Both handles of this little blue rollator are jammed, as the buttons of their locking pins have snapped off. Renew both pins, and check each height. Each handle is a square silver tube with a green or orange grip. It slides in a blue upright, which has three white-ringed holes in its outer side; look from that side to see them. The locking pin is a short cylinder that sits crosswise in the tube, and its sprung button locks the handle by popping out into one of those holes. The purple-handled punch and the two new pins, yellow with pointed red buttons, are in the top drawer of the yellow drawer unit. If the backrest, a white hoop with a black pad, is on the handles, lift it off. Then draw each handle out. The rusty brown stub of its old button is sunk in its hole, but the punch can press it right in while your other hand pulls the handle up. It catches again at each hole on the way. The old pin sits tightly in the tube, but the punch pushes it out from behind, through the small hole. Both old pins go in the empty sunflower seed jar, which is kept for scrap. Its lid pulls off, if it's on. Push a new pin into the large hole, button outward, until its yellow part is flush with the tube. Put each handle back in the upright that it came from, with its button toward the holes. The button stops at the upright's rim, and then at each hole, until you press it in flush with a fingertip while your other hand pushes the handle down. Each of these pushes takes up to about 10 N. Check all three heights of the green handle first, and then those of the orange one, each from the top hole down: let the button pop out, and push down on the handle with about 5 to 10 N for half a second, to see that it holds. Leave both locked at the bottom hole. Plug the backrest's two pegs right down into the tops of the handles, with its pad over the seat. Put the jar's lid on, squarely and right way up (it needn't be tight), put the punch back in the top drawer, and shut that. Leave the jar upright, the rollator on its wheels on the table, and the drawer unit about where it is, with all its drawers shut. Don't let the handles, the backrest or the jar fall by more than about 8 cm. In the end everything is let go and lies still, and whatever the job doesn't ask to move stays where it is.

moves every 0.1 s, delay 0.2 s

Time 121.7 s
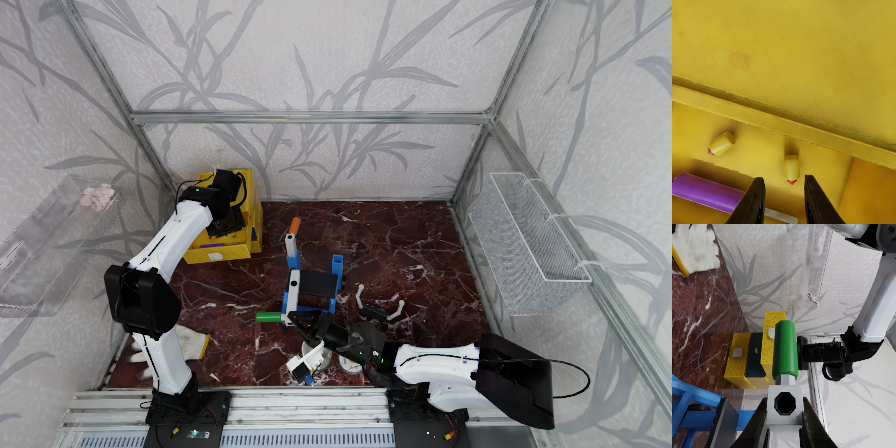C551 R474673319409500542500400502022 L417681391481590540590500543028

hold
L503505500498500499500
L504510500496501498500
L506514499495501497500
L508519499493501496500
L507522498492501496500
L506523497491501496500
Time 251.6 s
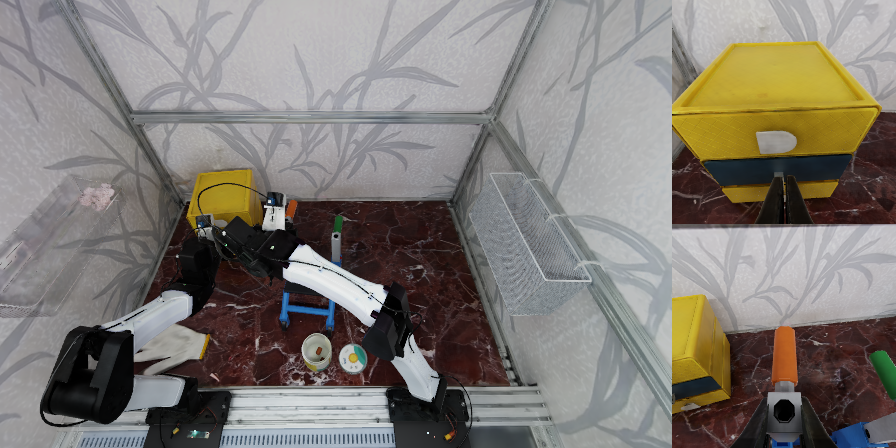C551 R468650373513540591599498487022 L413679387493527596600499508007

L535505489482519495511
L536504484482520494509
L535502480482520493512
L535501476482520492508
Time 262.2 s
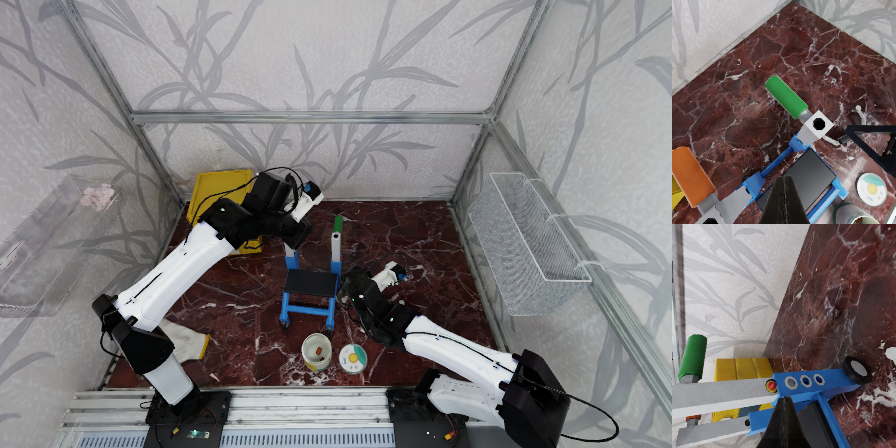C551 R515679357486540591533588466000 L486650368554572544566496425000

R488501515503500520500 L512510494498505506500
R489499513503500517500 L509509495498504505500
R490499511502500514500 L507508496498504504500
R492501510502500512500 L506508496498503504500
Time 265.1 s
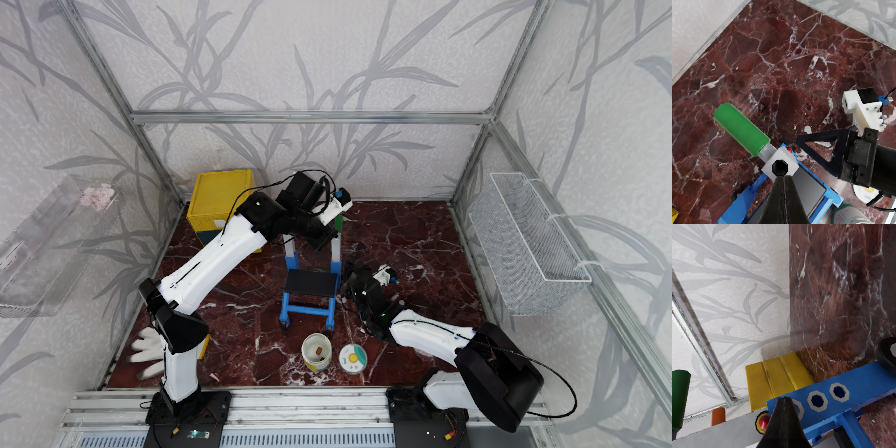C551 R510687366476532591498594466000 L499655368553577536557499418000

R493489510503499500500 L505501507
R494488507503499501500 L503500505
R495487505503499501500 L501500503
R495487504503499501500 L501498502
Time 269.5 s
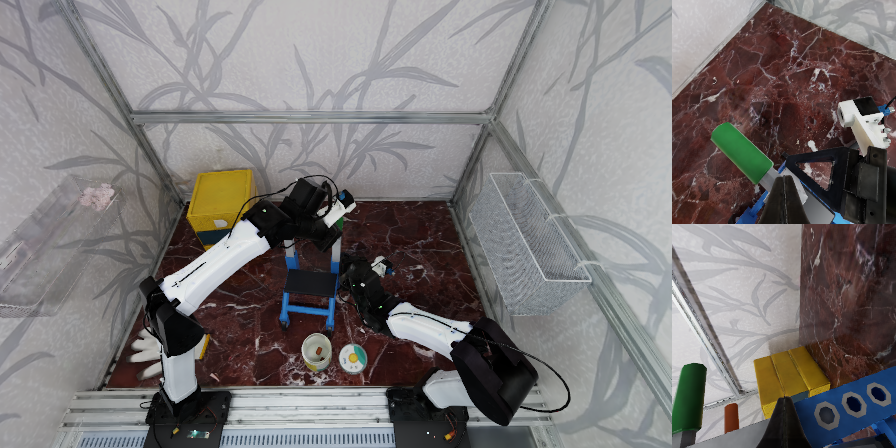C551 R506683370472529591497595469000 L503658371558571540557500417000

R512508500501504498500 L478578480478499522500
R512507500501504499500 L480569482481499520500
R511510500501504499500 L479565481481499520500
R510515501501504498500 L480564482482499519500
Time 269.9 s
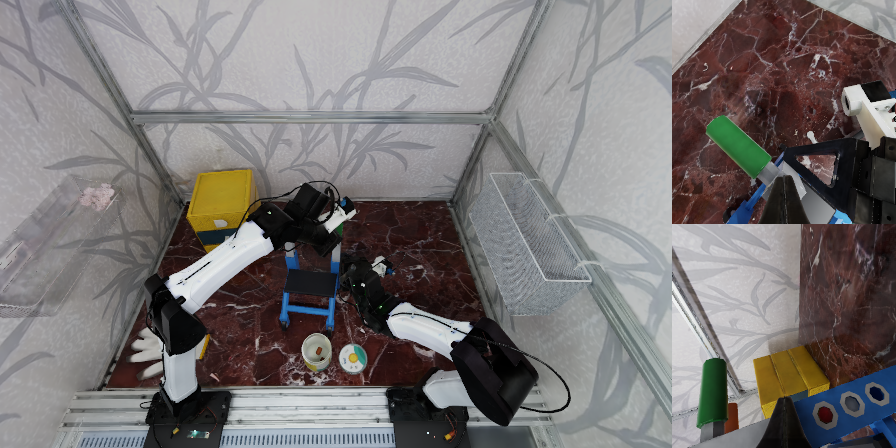C551 R506683370471529591496595469000 L502664370554576536556498417000

R509520501500504498500 L480563483482499519500
R509525500499504497500 L480563483482499518500
R508527498498503496500 L480563483482499518500
R508527496496502495500 L482562483483499518500
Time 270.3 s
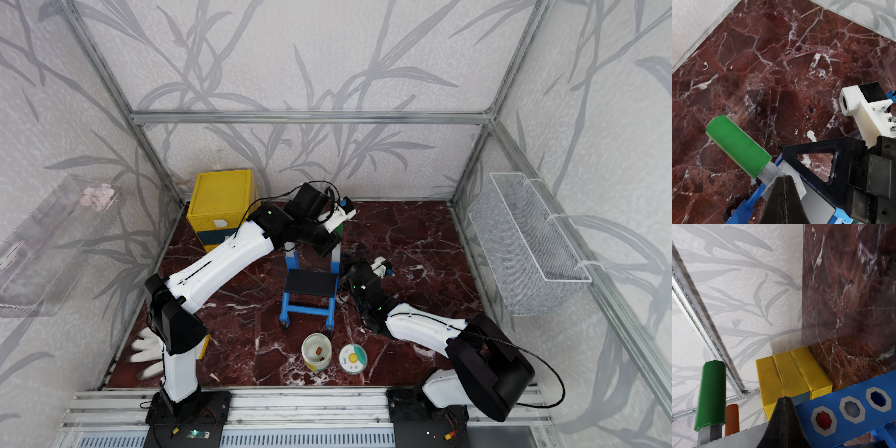C551 R506684371472526592494596471000 L502664370554576535556498417000

R508528495495501494500 L483562484483499517500
R508528494494501494500 L487548489487499513500
R508528494494501494500 L490536492491500509500
R508528494493501493500 L492529494493500508500
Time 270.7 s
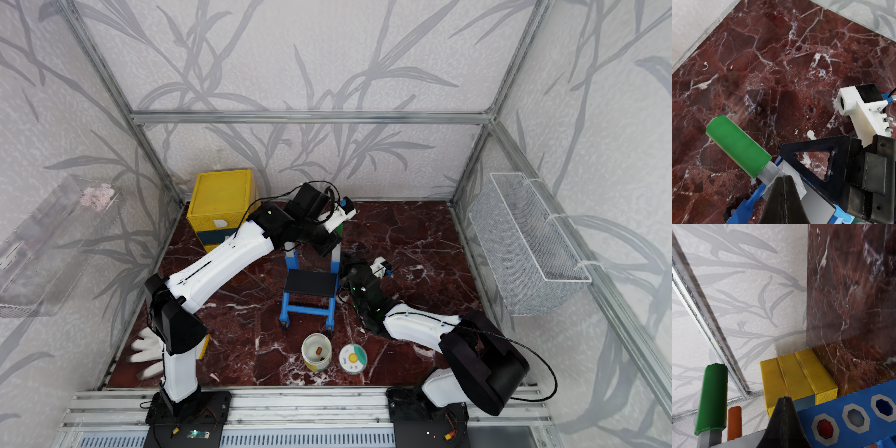C551 R506684372473523593492596474000 L502664370554576535556498417000

R508528493493501493500 L493522494494500506500
R508528493493501493500 L494516496496500504500
R508528494493501493500 L495510496497500503500
R508527494493501493500 L496508497498500502500
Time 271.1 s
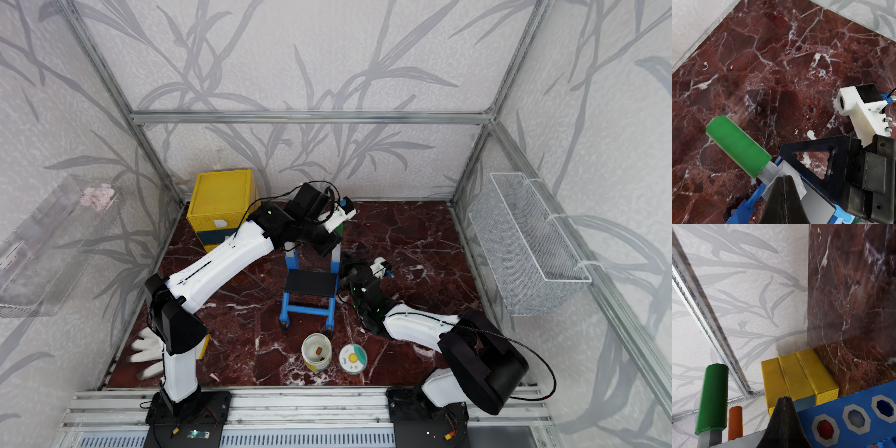C551 R506684372473522594492596475000 L502664370554576535556498417000

R507525495493501493500 L496504497
R507525495492501493500 L496501498499499501500
R507525495492501492500 L496498498
R507524495492501493500 L497496498
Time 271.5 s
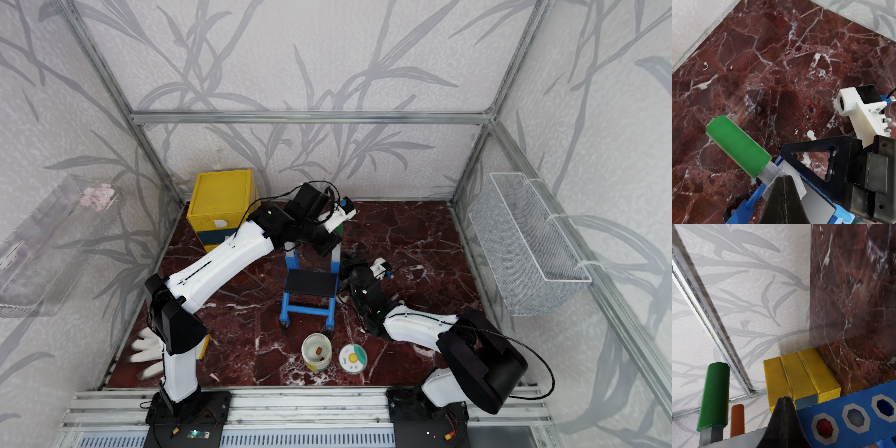C551 R506684371472521594491597476000 L502664370554576535556498417000

R507525495492501493500 L497493499
R507525495492501493500 L498492499500500500500
R507524495492501493500 L497498498
R507524495492501493500 L496504497498500502500
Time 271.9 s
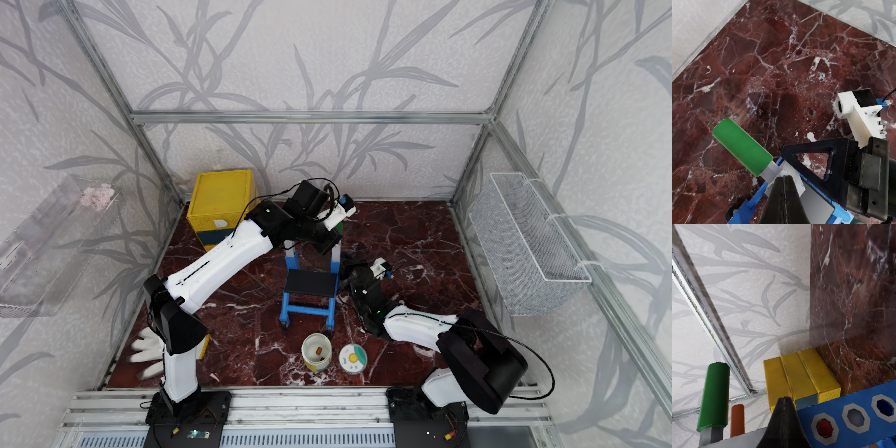C551 R506684371472521594491597476000 L502661370555575537556499417000

R507525495492501493500 L496505497498500502500
R507524495492501493500 L496505497498500502500
R507525495492501492500 L496505498498500502500
R507524495492501493500 L496504498498499502500
R507524495492501493500 L497504498
R507524495492501492500 L498503499
R507524495492501493500 L499502499
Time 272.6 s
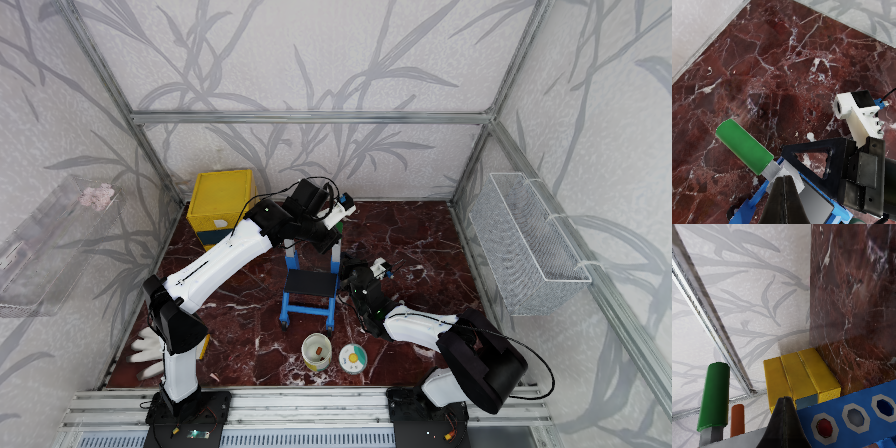C551 R506684371472521594491597476000 L502661370555575536556499417000

R507525495492501493500
R507524495492501493500
R507525495492501492500
R507524495492501492500
R507524495492501493500
R500500500500500500500 L500500500
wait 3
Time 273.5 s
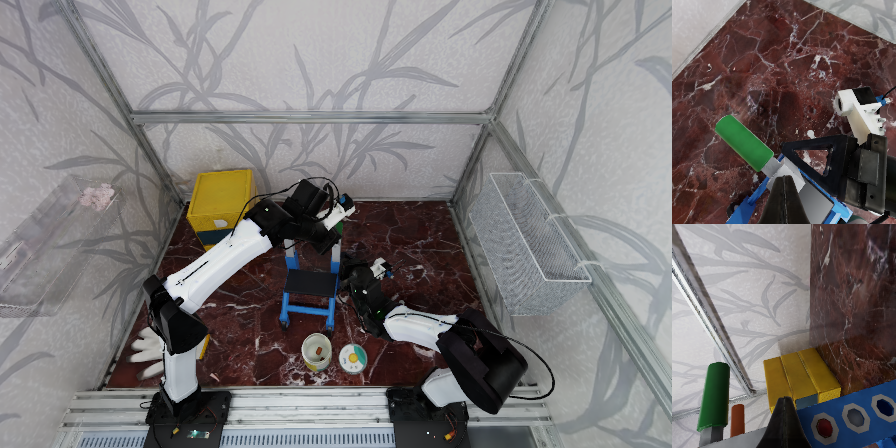C551 R506684371472520594491597476000 L501661370554576536557499418000

R503503498497500497500
R506505496495499495500
R513505496491499492500
R521504496488500488500
R519497501492502492500
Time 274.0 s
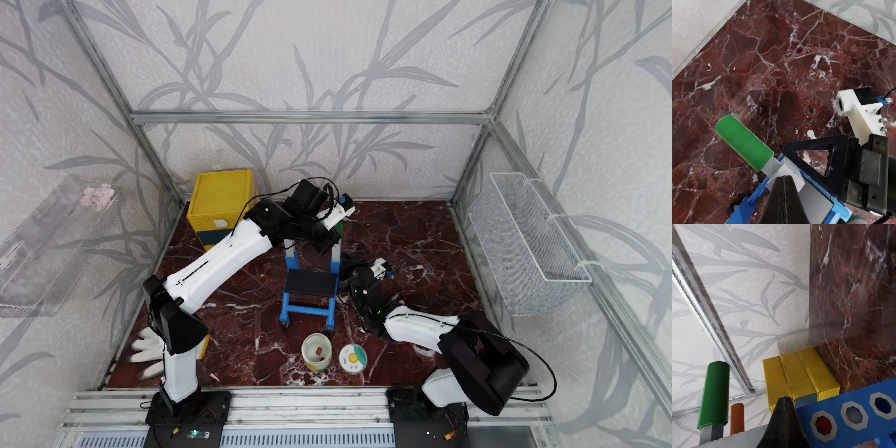C551 R507684371471522593492596475000 L501661370554576536557499418000

R514488505499503497500
R504470512509504506500
R500463515515505510500
R499466516515505510500
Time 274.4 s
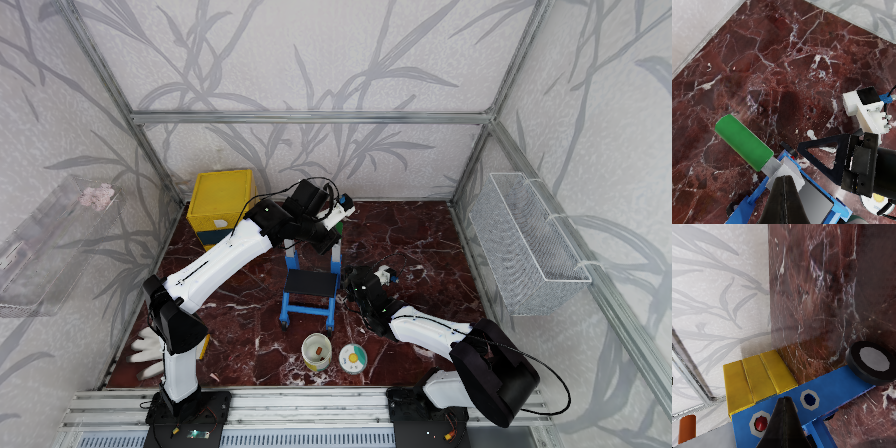C551 R510694366472543586506590457000 L501661370554576536557499418000

R500470515515506509500
R500467516515506510500
R499463516516506510500
R500461517516507510500
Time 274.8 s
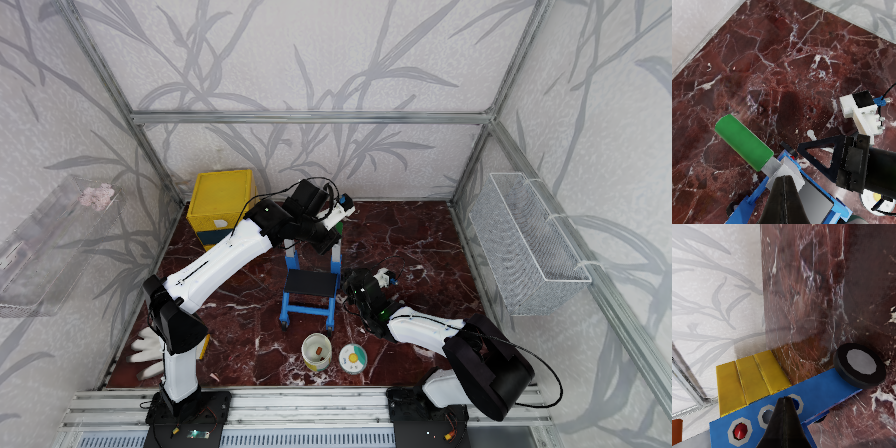C551 R510698366472544585508590456000 L501661370554576536557499418000

R500461518515507510500
R500461518514507509500
R500462518514507509500
R500460518515507510500
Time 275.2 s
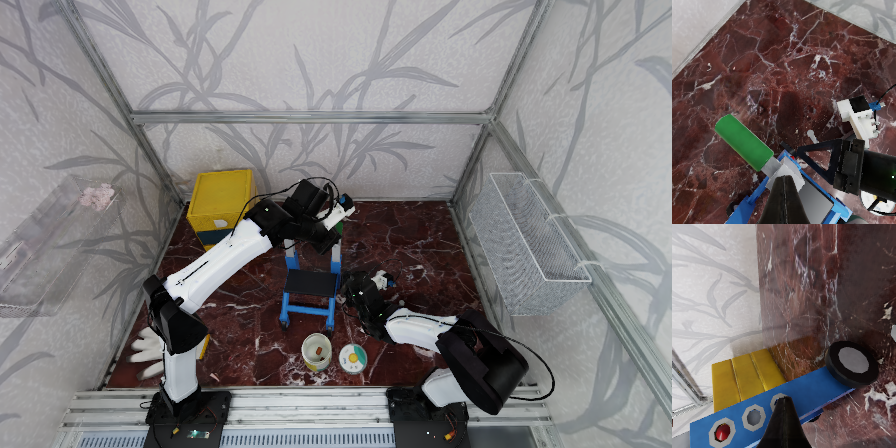C551 R509701365471544585508589456000 L501661370554576536557499418000

R501458519515507510500
R503456519515508510500
R503456519515508510500
R503456519515508510500
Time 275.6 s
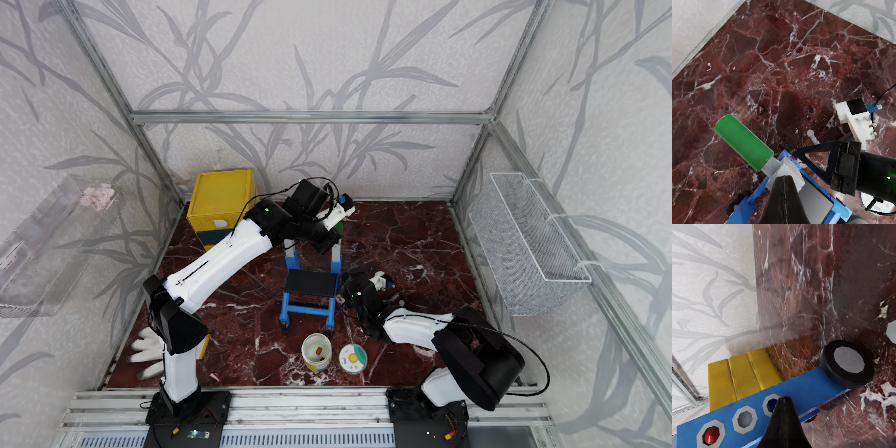C551 R508702365471545585509589456000 L501661370554576536557499418000

R503456518515507510500
R502458517514506510500
R500462515512505509500
R498467512510503508500
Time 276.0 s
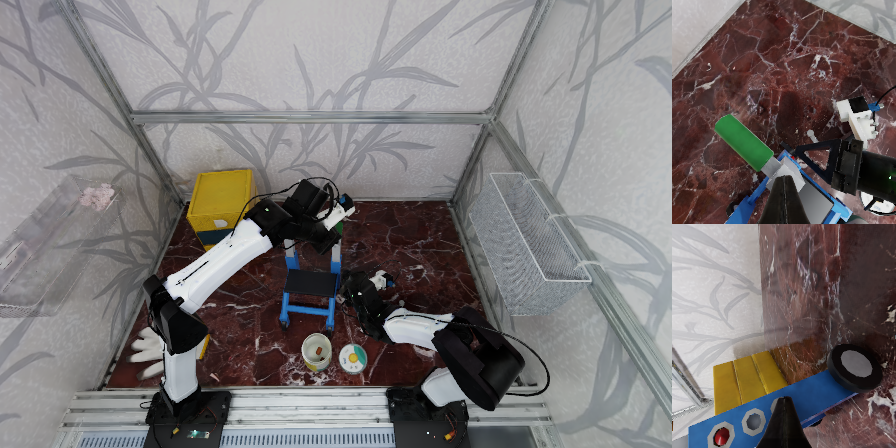C551 R509700366473542587507591459000 L501661370554576536557499418000

R498475509508502507500
R499487504504501504500
R500496501
hold
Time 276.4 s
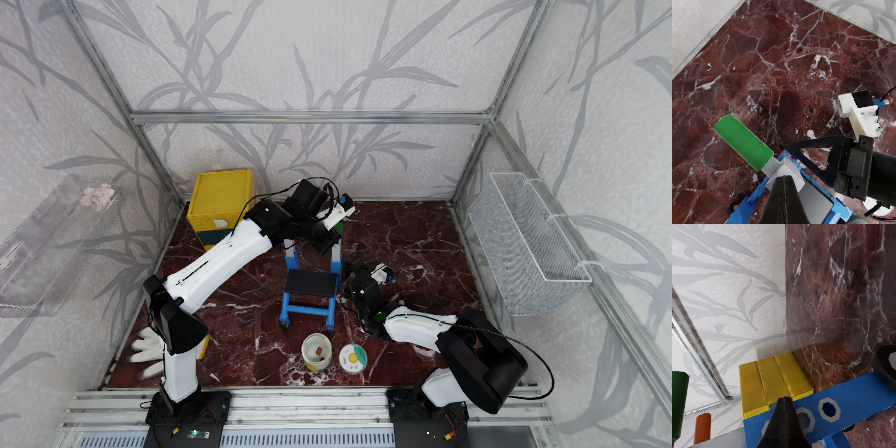C551 R508692369474532591500594467000 L501661370554576536557499418000

hold
R499502499
R499502499
R499502499
R499502499
R499502499
R499502499
R499502499
R499502499
R499501500
R498500500 L500500499
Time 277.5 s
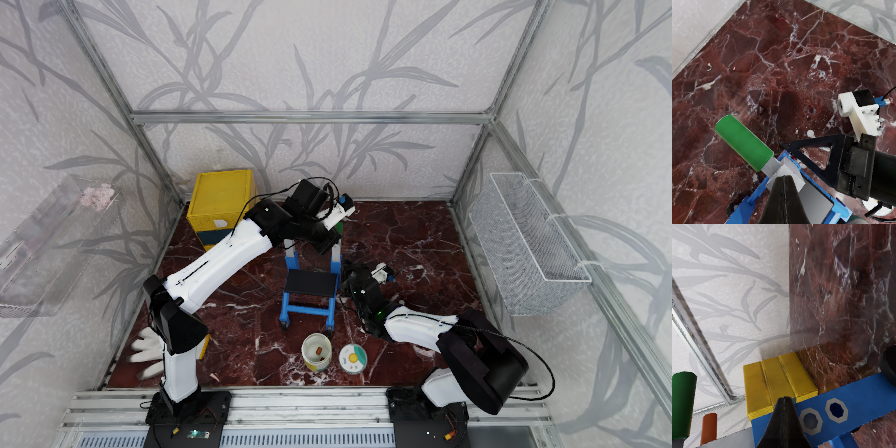C551 R508691370474531592498595468000 L501661370554576536557499418000

R496500501
R494500501 L501500499
R494501501
R494504500 L501499498500501500500
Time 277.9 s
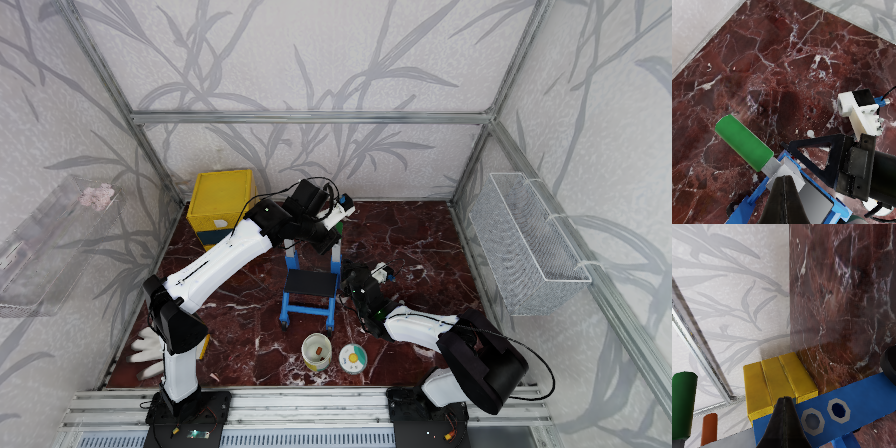C551 R508690370474530592498595468000 L501661370554576536557499418000

R492506500 L501499498
R490505500 L501499498
R487505499499498500500 L501499499
R487504498499496501500
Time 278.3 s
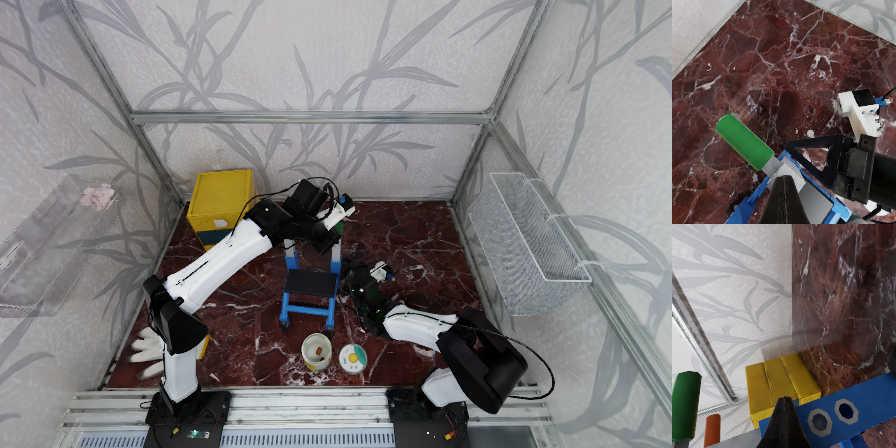C551 R508690371475530592498595468000 L501661370554576536557499418000

R488503497500496501500 L502500500
R488502497500495501500 L502502500
R488502497500495501500 L502506500
R488502497500495501500 L501509500
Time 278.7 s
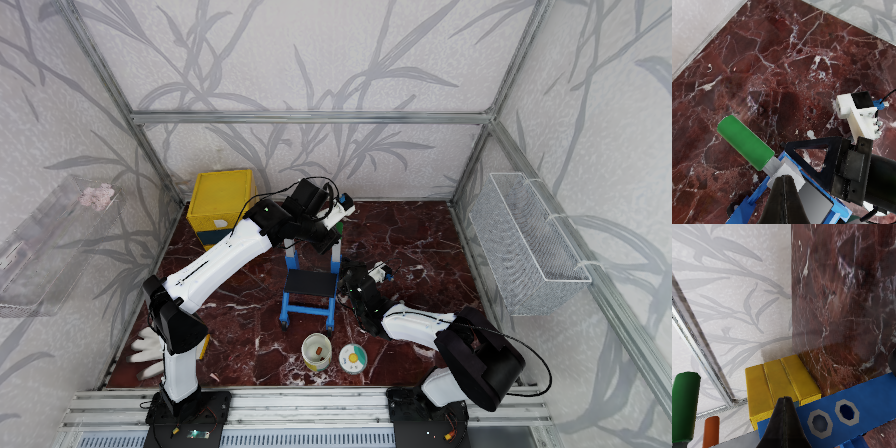C551 R507690371476530592498595468000 L501661370554576536557499418000

R488502497500495501500 L500513499
R488502497500495501500 L499517498499500502500
R489502497500495501500 L499514498
R489502497500495501500 L498511497499500502500
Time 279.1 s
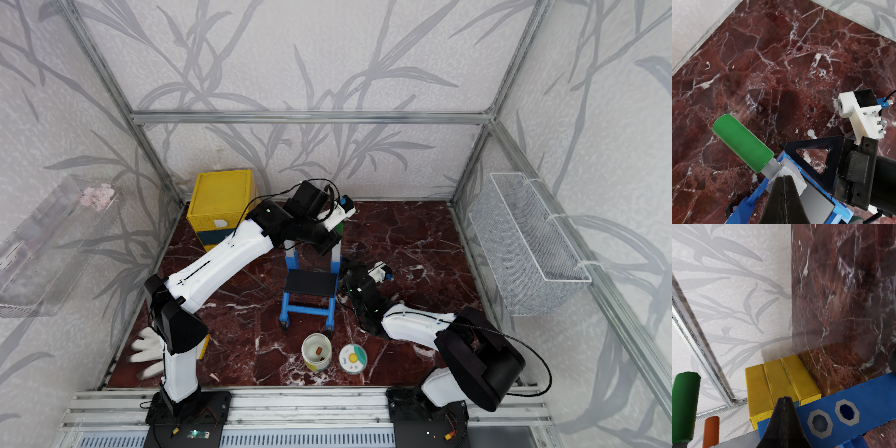C551 R507690371476530592498595468000 L501664370554577535557498418000

R491503497499495500500 L498513498500500501500
R493504496499495500500 L499515499
R505503495499496499500 L499517499500500500500
R517502495499497499500 L499518498500500500500
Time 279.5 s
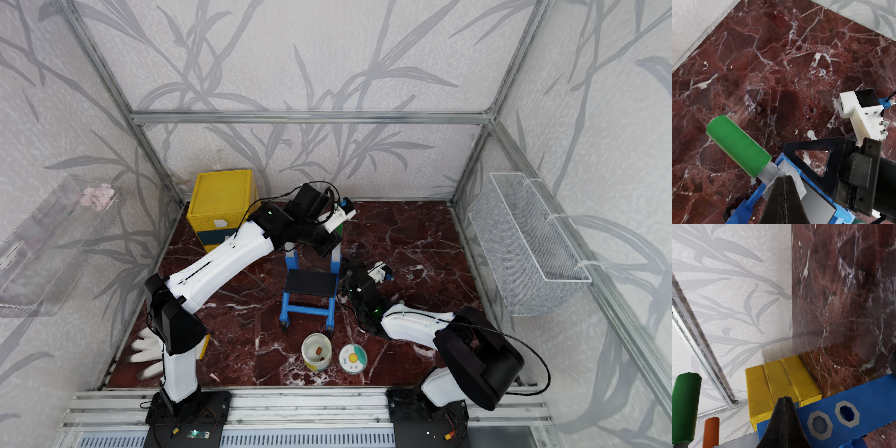C551 R507690371477530592497595469000 L502665370554576536556498417000

R519502495499497499500 L495529495497500504500
R520502496 L490539491493500509500
R518504498499503497500 L486552487488500514500
R517508498499504496500 L483559484485500517500
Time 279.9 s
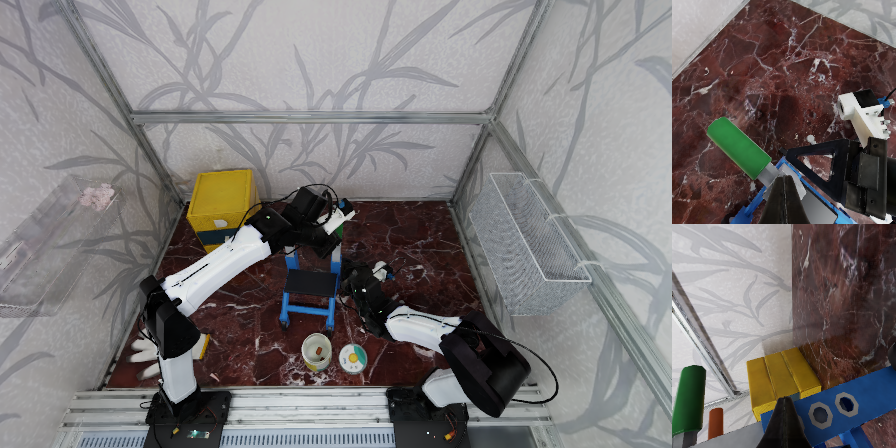C551 R508689370470529591497595468000 L502666370556574537556499417000

R514509498499504496500 L483558484485500517500
R512510499499505496500 L481568481482500519500
R512509499499505496500 L482567482483500519500
R513508500499505497500 L482566483483500518500
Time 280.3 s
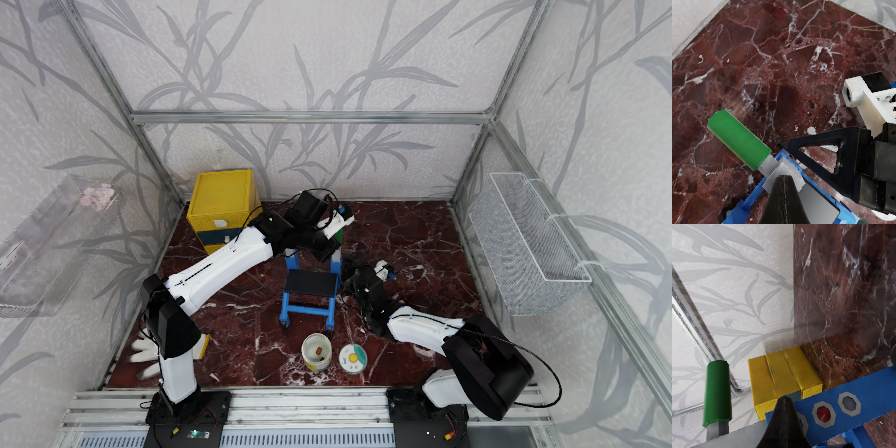C551 R508688370469529591497595469000 L501669369554577535556498417000

R513507501500505497500 L483565483483500518500
R513510501500505497500 L480564481483500518500
R512513502500505498500 L479563480483500519500
R512518501500505497500 L480563481484500518500
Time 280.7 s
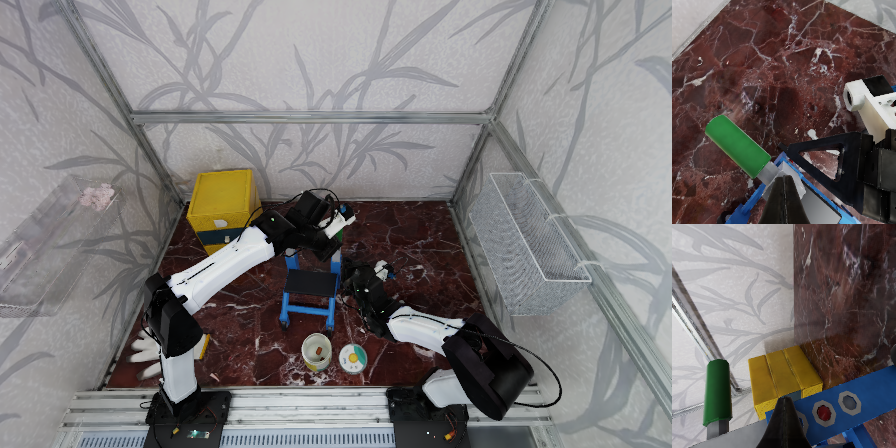C551 R508688370469529591496595469000 L502670370554576535556498417000

R512521500499505497500 L481562482484500518500
R512521499499505497500 L486548487488500514500
R512519500499505497500 L489536490492500510500
R513517500500506497500 L492529492494500508500
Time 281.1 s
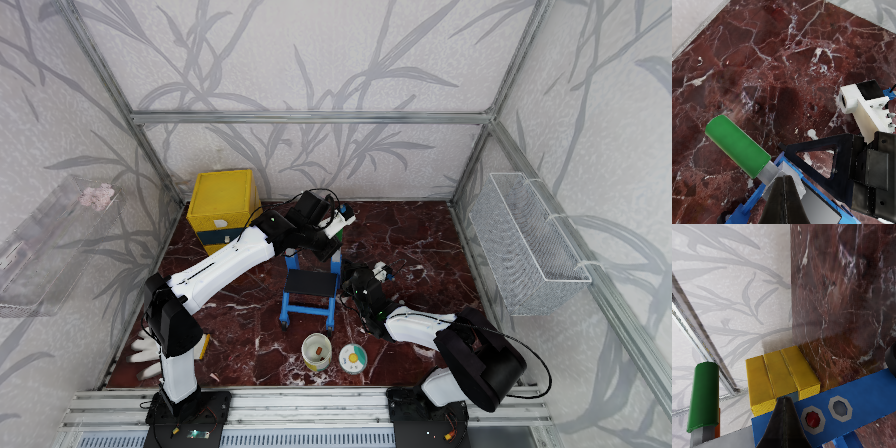C551 R507691370469529591497595469000 L502670370554576535556498417000

R512514499499505497500 L493522494495500506500
R512512499499505497500 L494516495497500504500
R511510499499505497500 L495510496498500503500
R511510499499505497500 L496508496499500502500
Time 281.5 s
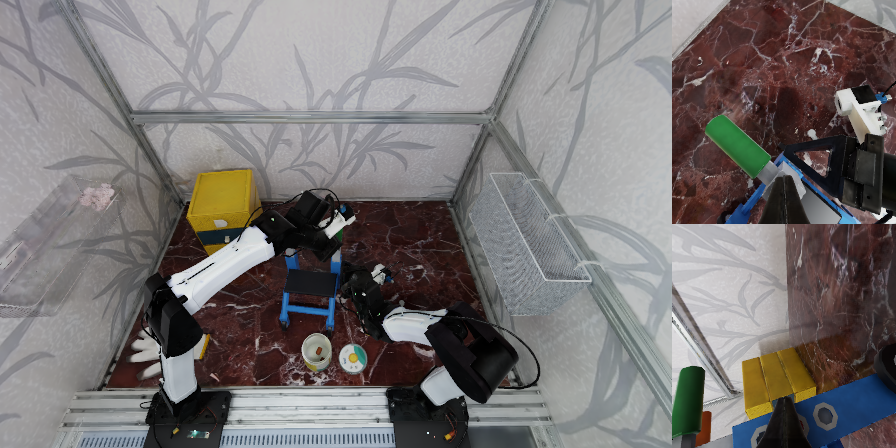C551 R507694370470529591497595469000 L502670370554576535556498417000

R511509498498504497500 L496504497
R511510498498504497500 L496501497
R511510498498504497500 L497498497500500501500
R510510498498504497500 L497495498
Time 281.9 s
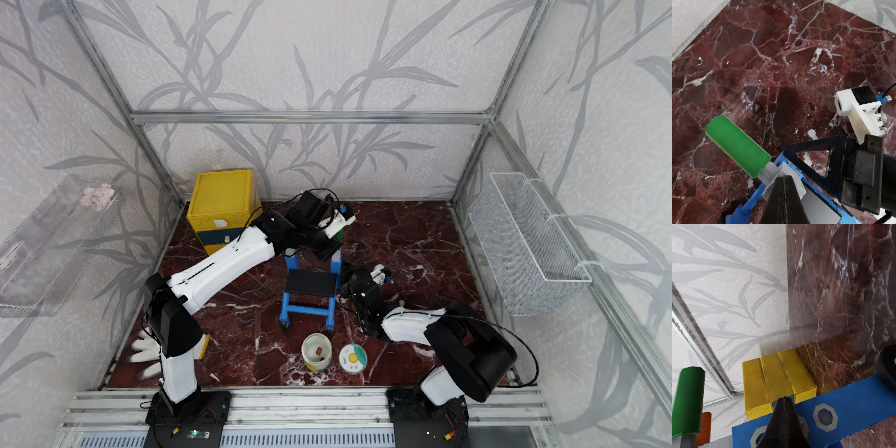C551 R507694370471529591497595469000 L502670370554576535556498417000

R509508498498503497500 L498492498
R507506499499502498500 L499490499
R505503500 L499492499
R503500501 L499498499
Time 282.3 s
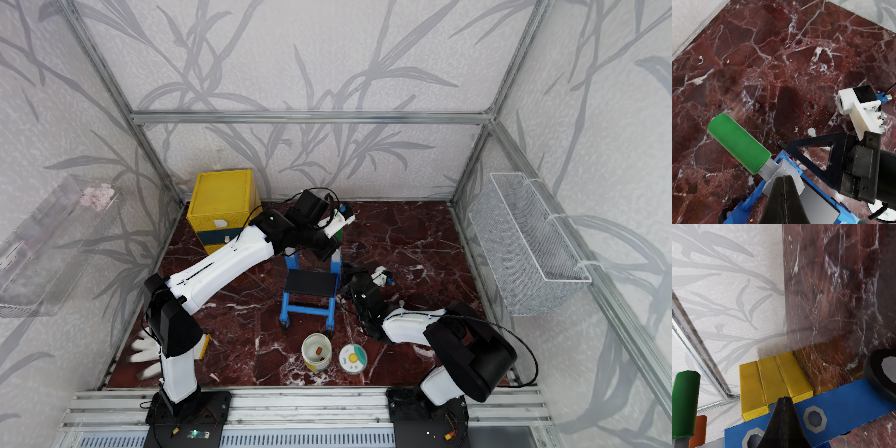C551 R508696370472530591498595468000 L501668369554576535556498417000

R502498502 L499503499
R501499502 L499503499
L500502500
hold
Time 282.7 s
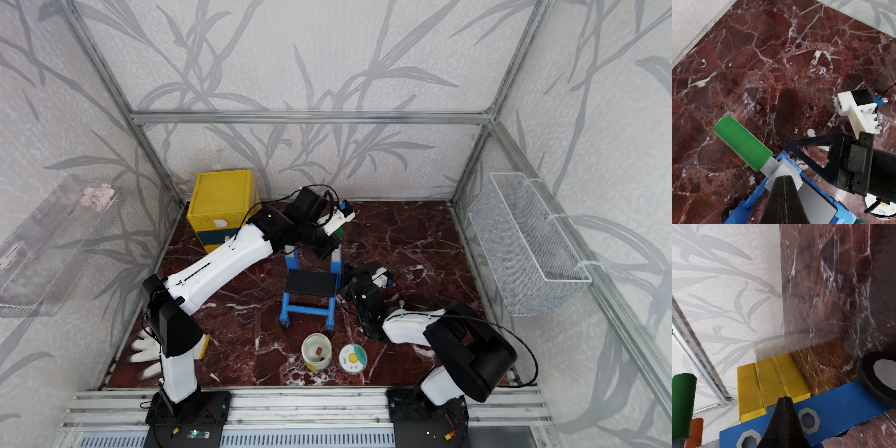C551 R509697369474531591498595468000 L501667369554576535556498417000

hold
hold
hold
R499498501
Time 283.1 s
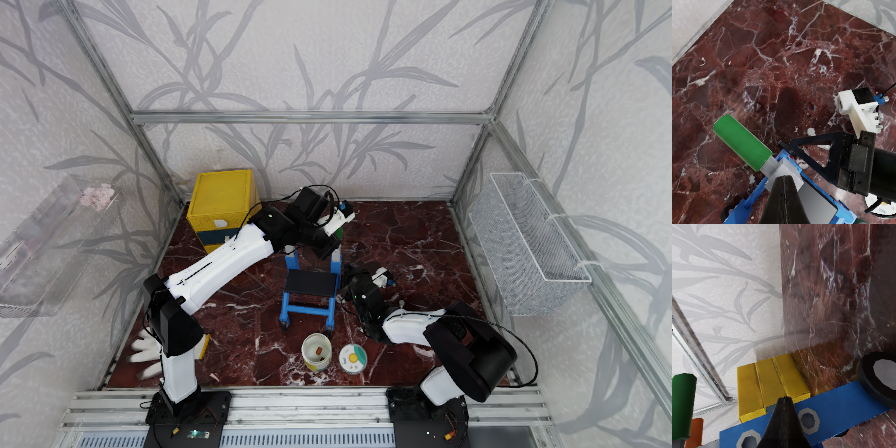C551 R509697369474531591498595467000 L501667369554577535556498417000

R499498501
R499497500
R499497500
R499498500
R498498501
R496498501
R494499501
R493499502
R491497502
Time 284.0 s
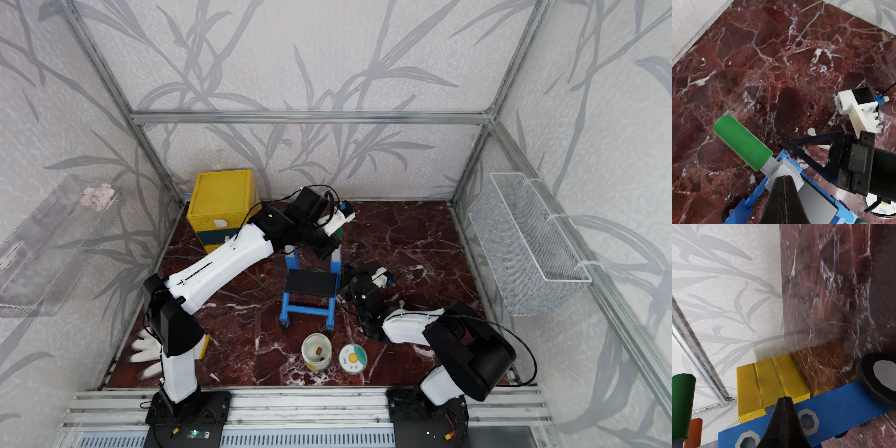C551 R509697369474531591499595468000 L501667369554577535556499417000

R491495502 L500499499
R491495502
R490495502
R488494501500499502500
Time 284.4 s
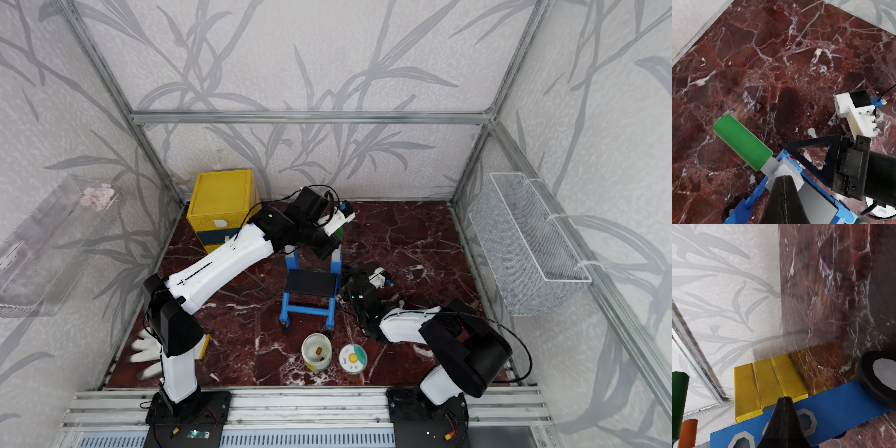C551 R508698370475531591500595467000 L501667369554577535556499417000

R485493500500496503500 L500499500501500499500
R486494499500496504500 L500500501
R488494498500495504500 L501501501
R488494498500496504500 L501504501
